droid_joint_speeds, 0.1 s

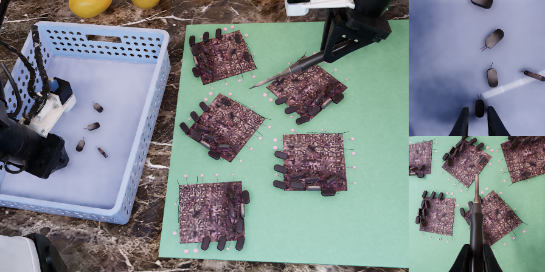R joints 19 129 113 -78 -30 -74, 370 -82 113, -23 47 -86, 97 10 -20, 15. L joints 21 79 33 -32 10 44, 226 360 24, 25 -10 -96, -39 -92 0, 23. Camera -121 -3 736, 48 14 -87, 7 -99 -12

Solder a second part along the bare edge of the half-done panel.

[0.00, 0.00, 0.00, 0.00, 0.00, 0.00, 1.00, 0.00, 0.01, 0.00, 0.01, 0.00, 0.00, 0.77]
